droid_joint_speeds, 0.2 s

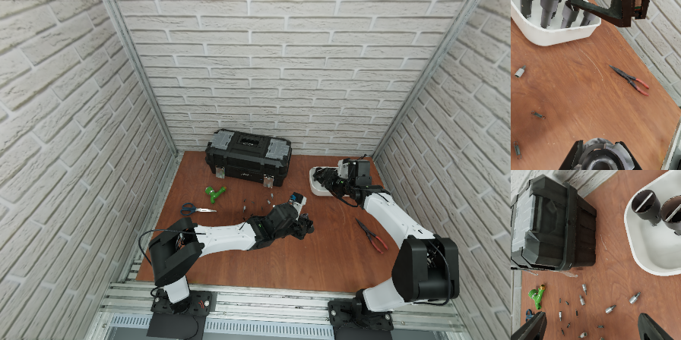R joints 5 90 66 -18 -23 39, 433 -202 190, 64 44 -62, -14 -73 -67, 80. L joints -59 100 61 9 -1 -33, 261 -127 160, 45 -74 -49, -58 -67 47, 24. Camera -93 37 870, 64 5 -77, 6 -100 -1

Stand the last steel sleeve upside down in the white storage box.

[0.18, -0.25, -0.48, 0.59, -0.20, 0.81, 0.14, 0.34, -0.14, -0.38, 0.62, -0.02, -1.33, 1.00]
